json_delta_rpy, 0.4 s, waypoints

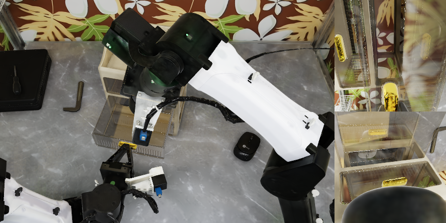R 261 46 301, 46 22 -86, 9 95 29, 63. L 210 105 134, 98 -16 -9, -9 2 -100, 12. Camera -125 4 779, 57 0 -82, 0 -100 0

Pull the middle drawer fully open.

{"right": {"position": {"x": 10.8, "y": 47.6, "z": -48.9}, "rotation": {"roll": 0.8, "pitch": 3.2, "yaw": -1.6}, "grip": 0.60}, "left": {"position": {"x": -3.1, "y": 3.7, "z": 1.3}, "rotation": {"roll": -0.1, "pitch": -0.5, "yaw": 0.0}, "grip": 0.25}}
